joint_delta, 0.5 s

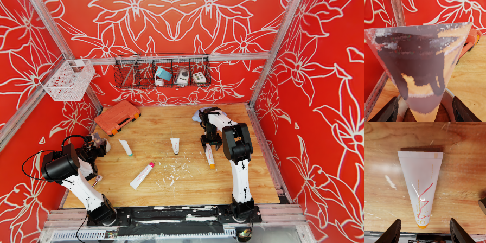R joints 16 123 97 -82 -3 8, 323 -209 60, -31 -3 -95, 11 -99 0, 65. L joints 34 111 27 65 29 11, 386 461 66, 96 6 -29, 6 -100 -2, 70. Camera -146 -60 888, 64 1 -77, -2 -100 -3

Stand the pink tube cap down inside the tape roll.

R508500428568495512501 L517420454483506507501
